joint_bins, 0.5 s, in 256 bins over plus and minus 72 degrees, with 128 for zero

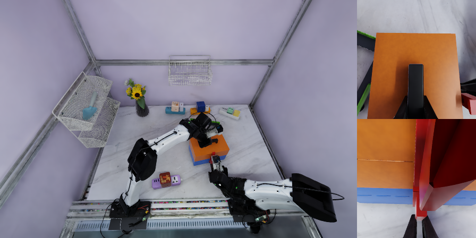R joints 64 64 10 10 45 30, 205 -143 49, 85 15 -51, 21 -97 7, 10. L joints -49 118 104 -44 18 24, 301 -124 154, 11 -59 -80, -98 -19 1, 16. Camera -128 63 874, 64 -1 -77, -2 -100 0

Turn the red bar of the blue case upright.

129 128 128 127 128 128 13 128 128 128 128 128 128 0
